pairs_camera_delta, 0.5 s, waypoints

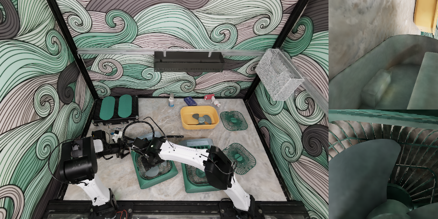R -62 280 845, -10 49 87, 88 -36 30, 61. L -179 209 911, 85 0 53, 37 -71 -60, 85. Camera 884, 1 -65 -76

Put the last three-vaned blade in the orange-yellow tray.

R: position x=+1 y=-2 z=-3 rotation rx=+0.2 ry=+0.3 rz=-0.3 grip=+1 | L: position x=+0 y=+0 z=+0 grip=-6
